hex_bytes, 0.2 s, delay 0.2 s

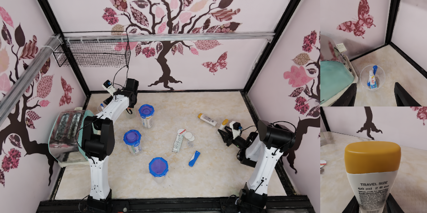R 355 834 524, -57 14 81, 82 0 58, 39. L -292 675 627, -80 41 43, 49 2 87, 59. Camera 875, -1 77 64, 100 1 0

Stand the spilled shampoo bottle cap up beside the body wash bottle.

7DC7E07F08067E082F10280080080080080080058C
